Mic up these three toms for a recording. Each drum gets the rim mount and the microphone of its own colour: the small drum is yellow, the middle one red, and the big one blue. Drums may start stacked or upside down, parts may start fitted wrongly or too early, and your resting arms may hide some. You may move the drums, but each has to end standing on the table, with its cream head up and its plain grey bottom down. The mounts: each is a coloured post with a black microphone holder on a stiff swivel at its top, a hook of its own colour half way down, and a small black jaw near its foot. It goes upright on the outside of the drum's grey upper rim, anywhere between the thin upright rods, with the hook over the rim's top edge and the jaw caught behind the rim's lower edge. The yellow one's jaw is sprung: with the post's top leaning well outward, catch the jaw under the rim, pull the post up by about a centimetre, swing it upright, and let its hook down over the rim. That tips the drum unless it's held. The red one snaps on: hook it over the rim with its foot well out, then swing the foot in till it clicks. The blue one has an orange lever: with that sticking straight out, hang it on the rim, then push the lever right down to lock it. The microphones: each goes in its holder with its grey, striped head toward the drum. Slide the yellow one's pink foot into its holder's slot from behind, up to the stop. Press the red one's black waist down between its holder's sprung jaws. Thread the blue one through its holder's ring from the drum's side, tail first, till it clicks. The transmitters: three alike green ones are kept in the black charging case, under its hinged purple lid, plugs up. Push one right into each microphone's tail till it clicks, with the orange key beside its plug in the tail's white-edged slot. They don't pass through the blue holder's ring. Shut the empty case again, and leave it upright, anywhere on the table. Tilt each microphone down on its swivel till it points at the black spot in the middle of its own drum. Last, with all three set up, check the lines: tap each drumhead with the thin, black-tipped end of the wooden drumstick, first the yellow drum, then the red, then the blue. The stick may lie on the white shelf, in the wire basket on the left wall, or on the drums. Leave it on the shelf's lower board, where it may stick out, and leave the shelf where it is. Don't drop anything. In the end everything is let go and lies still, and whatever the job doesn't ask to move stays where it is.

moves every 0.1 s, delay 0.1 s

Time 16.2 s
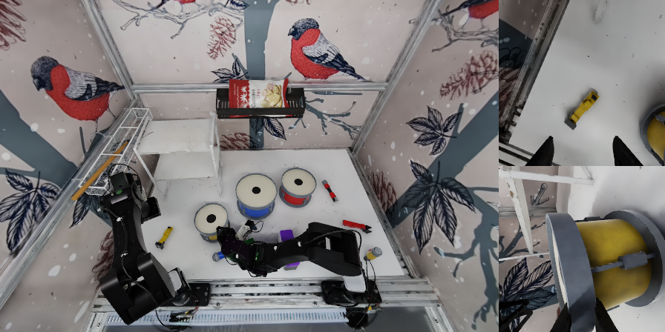C549 R470697334442538571526592472020 L406677340485594529589500545051

R499508501500503504490
R499507502500502504490
R499506503500502503490
R500505503500502502490
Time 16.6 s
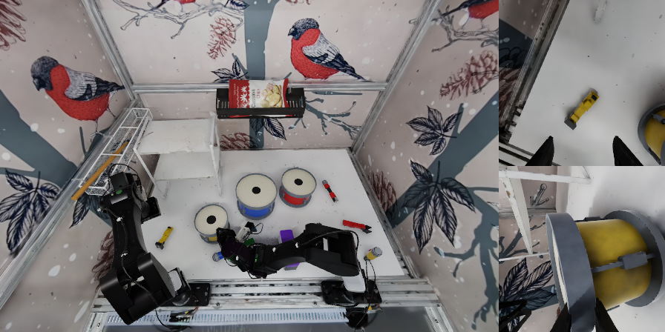C549 R470698333441537572524593472020 L406677340485594529589500545051

R500505502
R500505502
R500505503
R500504502
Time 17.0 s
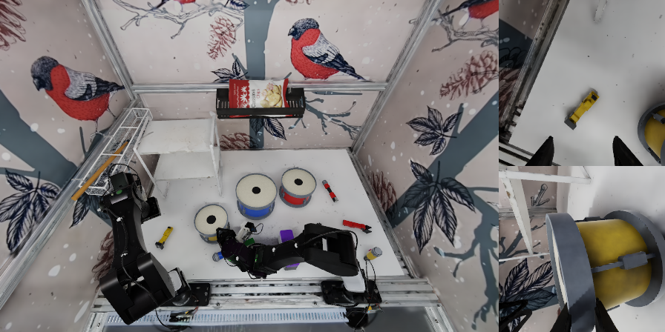C549 R469699334441536572523593472020 L406677340485594529589500545051

R500503501
R501503501
R501503500
R501503500
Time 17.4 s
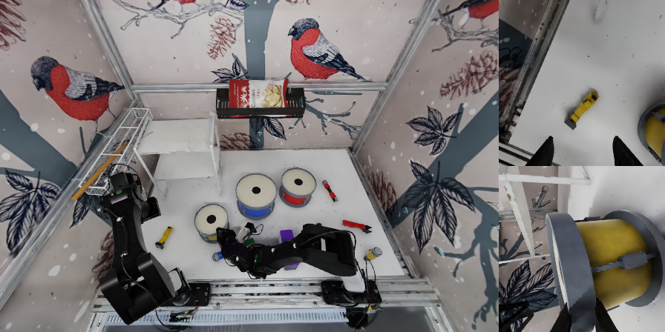C549 R469699334442536573521593471020 L406677340485594529589500545051

R501503500
R501503500
R500503500
R501503500
R501503500
R500502500
R500502500
R500502500
R501502500
R501502500
R501502500
R500502500
R501502500
R500502500
R500502500
R500502500499500499540 L500503500498503500500
R500502500499500499540 L501506500496506500500
R500502500499500499532 L502513500492512499500
R500502500 L503517499488516499500
R506499492 L504520498486520499500
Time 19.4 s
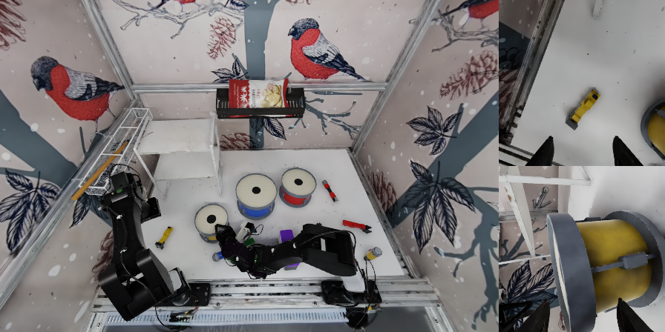C549 R469699334442536573521593471060 L406681340488596525592501539051

R512495485 L505519498486521500500
R518492478 L505516498486523500500
R522487473 L505516498486523500500
R516483481 L504516498486523500500
